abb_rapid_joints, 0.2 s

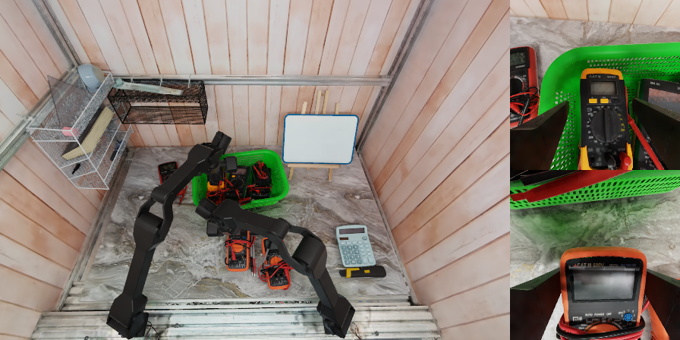R joints 54 120 92 -57 22 55, 292 -5 57, 34 -15 -93, -5 -99 14, 76. L joints -27 136 129 -58 -21 -31, 522 101 123, 52 13 -85, 16 -99 -5, 76. Camera -116 -59 907, 63 -1 -78, -1 -100 0
T_ROB_R: MoveAbsJ [54.4,119.5,91.6,-57.4,21.8,54.9], vmax, fine, tool0;
T_ROB_R: g_MoveTo 76.4;
T_ROB_L: MoveAbsJ [-27.4,135.9,129.1,-58.0,-20.5,-31.2], vmax, fine, tool0;
T_ROB_L: g_MoveTo 76.3;

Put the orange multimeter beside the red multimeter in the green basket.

T_ROB_R: MoveAbsJ [54.2,119.3,94.5,-60.1,22.1,54.6], vmax, fine, tool0;
T_ROB_R: g_MoveTo 36.1;
T_ROB_L: MoveAbsJ [-27.7,133.9,128.2,-57.9,-21.2,-31.3], vmax, fine, tool0;
T_ROB_L: g_MoveTo 76.4;
